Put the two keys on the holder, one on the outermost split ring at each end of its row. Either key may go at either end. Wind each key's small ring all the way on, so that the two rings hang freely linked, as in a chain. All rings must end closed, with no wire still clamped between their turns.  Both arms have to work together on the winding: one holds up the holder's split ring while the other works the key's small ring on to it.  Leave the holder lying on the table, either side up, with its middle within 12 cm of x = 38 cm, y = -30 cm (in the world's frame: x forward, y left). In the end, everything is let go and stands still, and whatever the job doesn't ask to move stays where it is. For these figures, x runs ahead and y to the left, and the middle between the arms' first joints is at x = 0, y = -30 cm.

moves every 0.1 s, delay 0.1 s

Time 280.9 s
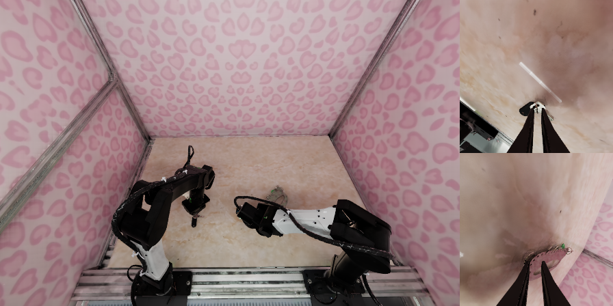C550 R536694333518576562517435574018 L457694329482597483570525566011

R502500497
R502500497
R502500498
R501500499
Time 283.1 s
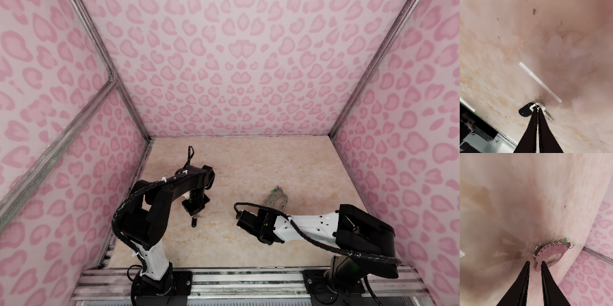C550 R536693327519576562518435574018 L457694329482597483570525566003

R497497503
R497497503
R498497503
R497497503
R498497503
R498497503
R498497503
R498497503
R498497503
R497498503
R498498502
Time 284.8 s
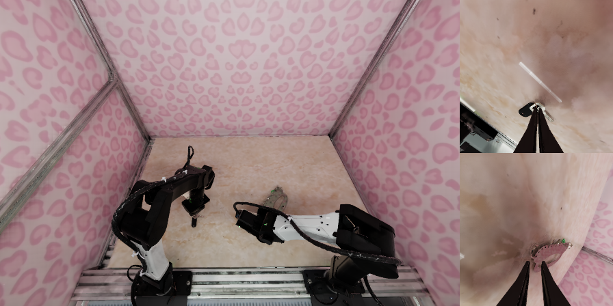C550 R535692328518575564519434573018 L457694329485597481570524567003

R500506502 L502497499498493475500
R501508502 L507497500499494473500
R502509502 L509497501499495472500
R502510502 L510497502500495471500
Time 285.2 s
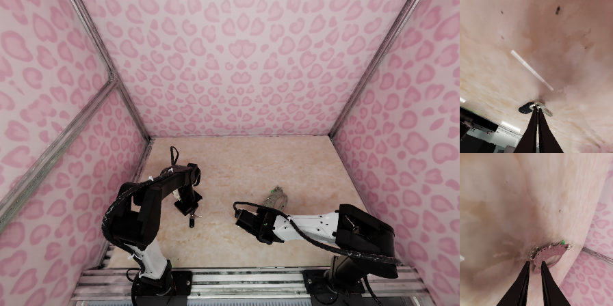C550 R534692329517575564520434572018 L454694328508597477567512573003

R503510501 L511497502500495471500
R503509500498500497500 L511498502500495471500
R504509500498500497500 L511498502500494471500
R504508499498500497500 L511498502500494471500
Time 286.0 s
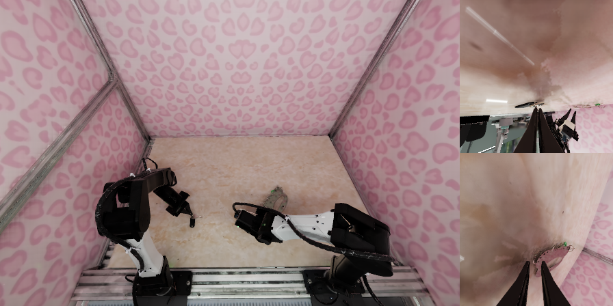C550 R534694329518575564519434573018 L454694328553582477555487582003

R502503500 L507499502502501495500
R502501500 L506499502501500496500
L505499502501500497500
L504499502501500497500
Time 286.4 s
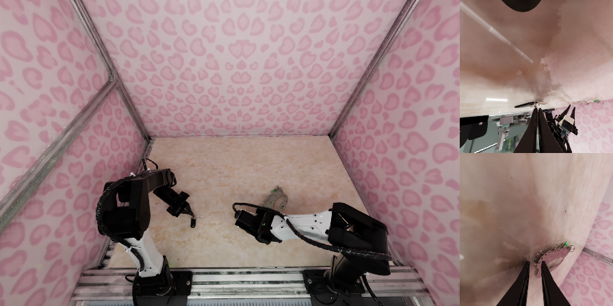C550 R534695329518575563518434573018 L455694328554581477556486582003

L504499502
L504499502
R501502501 L503499502503500499500
R501502503 L503499501504500501500
R501502504 L503500501506501503500
R501502504 L502500501507501505500
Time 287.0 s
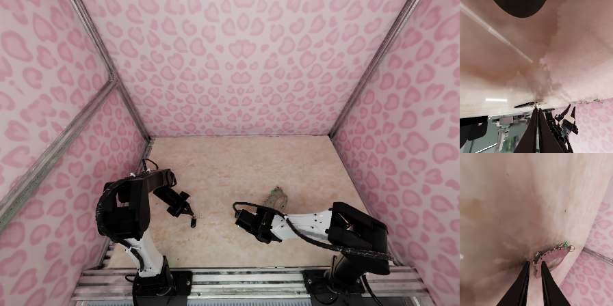C550 R535695330519575563518434573018 L456694328555581478556484581003

R500501504 L499500502506501506500
R500501504 L496500504504500506500
R499500504 L495500504503499505500
R499500503 L495500504503499505500
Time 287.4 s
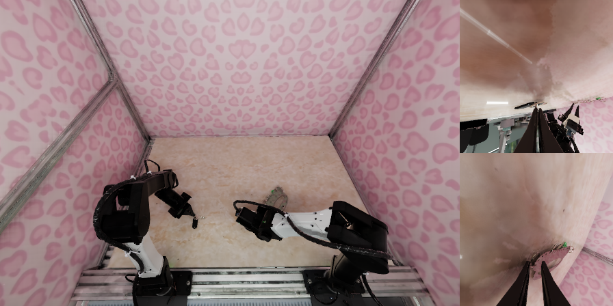C550 R536695331520575563518434573018 L457694327554582480557482580003

R498500502 L495500504503499505500
R497500501 L495500504502499504500
R497500500 L496500503501499503500
R497500500 L497500502
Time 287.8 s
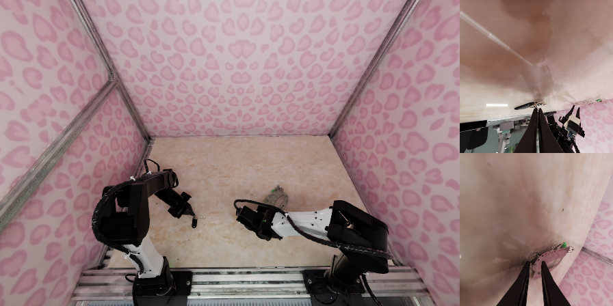C550 R536695332520575563517434573018 L456694328552584482557482580003

R497500500 L498499502
R497500500 L498499501
R497500500
R498500500
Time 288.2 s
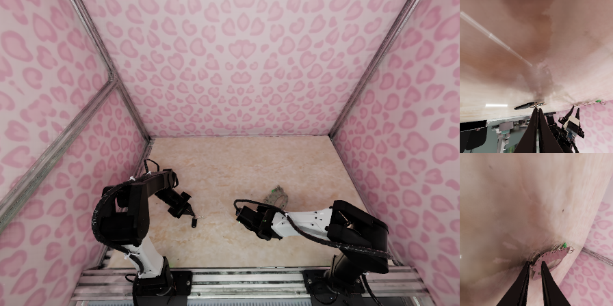C550 R535695332519575563518434573018 L456694328551584482557483580003

hold
hold
hold
hold
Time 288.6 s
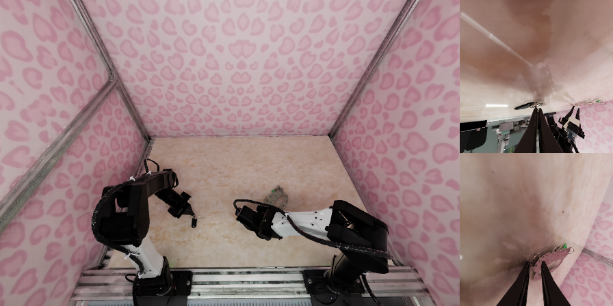C550 R535695332518575563518434573018 L456694328551584482557483580003

hold
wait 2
R501498502
R501497503
R501496504
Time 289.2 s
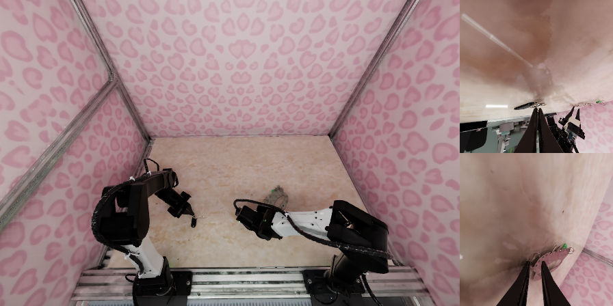C550 R536695332519575563518434573017 L456694328550585482557483580003

R500494504
R501493505
R501493505
R501492505
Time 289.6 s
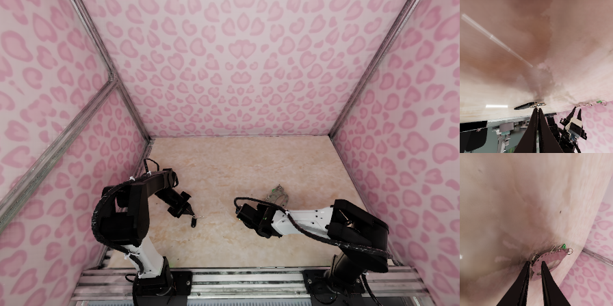C550 R536694334519576563518435573017 L456694328550585482557483580003

R501492505
R501492504
R501492504
R500492503
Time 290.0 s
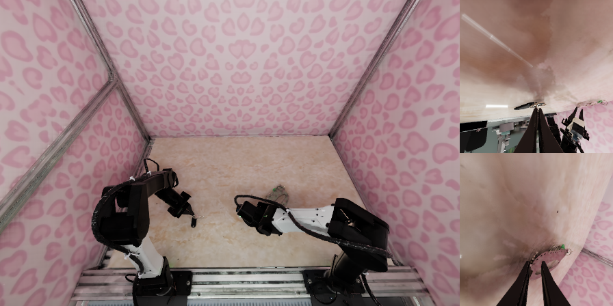C550 R536694335520576562518435574017 L456694328550585482557483580003

R499492502
R499493501
R499493500
R499493500
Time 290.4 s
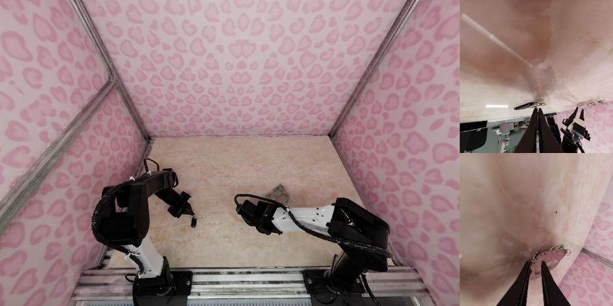C550 R536693335519576562517435574017 L456694328550585482557483580003

R499494500
R500497500
hold
hold
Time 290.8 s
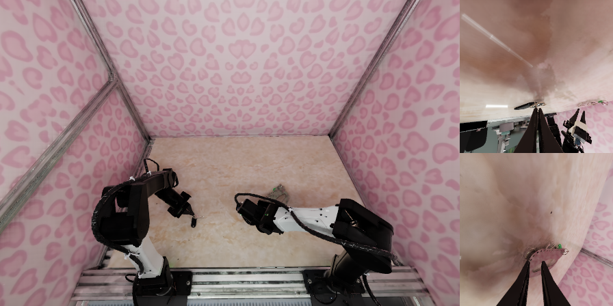C550 R536691336518575563518434573017 L456694328550585482557483580003

hold
hold
R501501499497500501500
R501500499493500502500
R500500497490500503500
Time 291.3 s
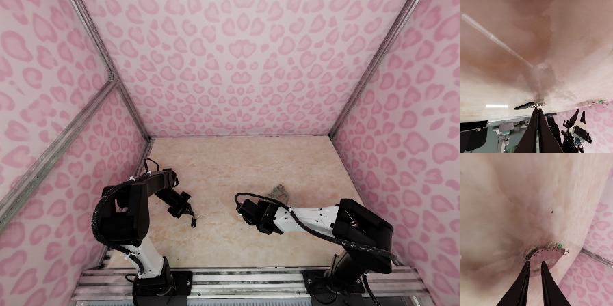C550 R536692335518577561518436575017 L456693328550585482557483580003

R498500494489500503500
R497503492492499502500
R498507491494499501500
R500509493496499500500
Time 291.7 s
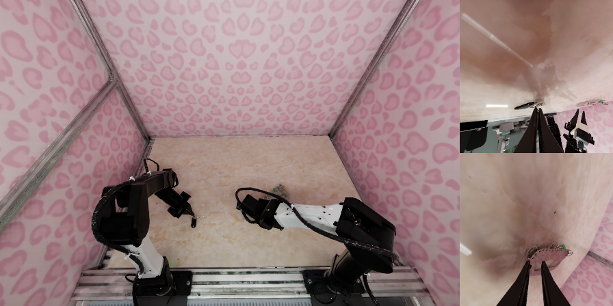C550 R536692335516582555520443579017 L456693328550585482557483580003

R500510495
R500511497
R501513498
R502513499
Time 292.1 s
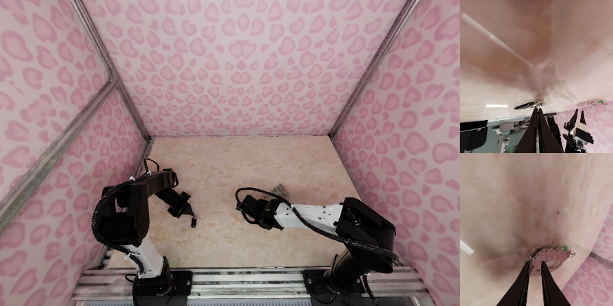C550 R535692334515582555520443580017 L456693328550585482557483580003

R503514500
R504515499
R505515498
R505515496
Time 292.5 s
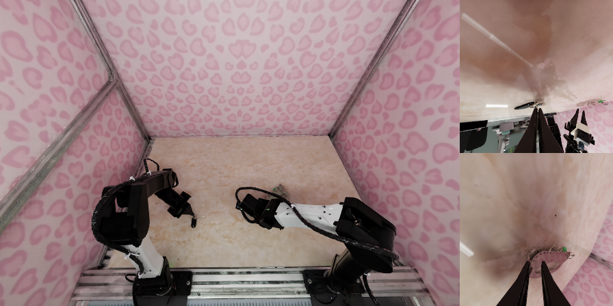C550 R535692335514582555521443579017 L456693328550585482557483580003

R505515496498500498500
R505515496498500498500
R505515496498500498500
R504512497498500498500
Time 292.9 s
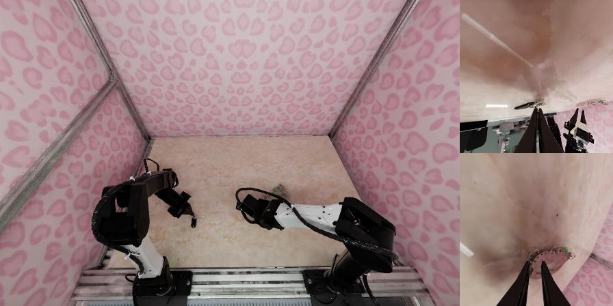C550 R535694335515582555521443580017 L456693328550585482557483580003

R502507498
R500502500
hold
hold
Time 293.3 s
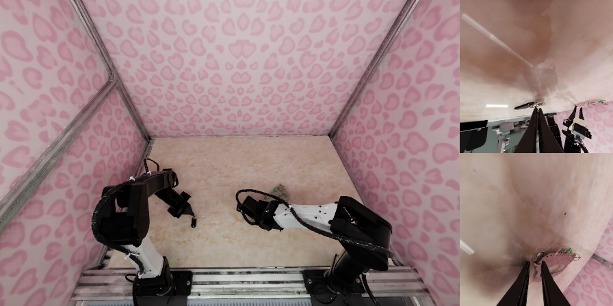C550 R536695334515583554520444580017 L456693328550585482557483580003

hold
R501501501
R502501503
R502501504
R502502504
R501503503
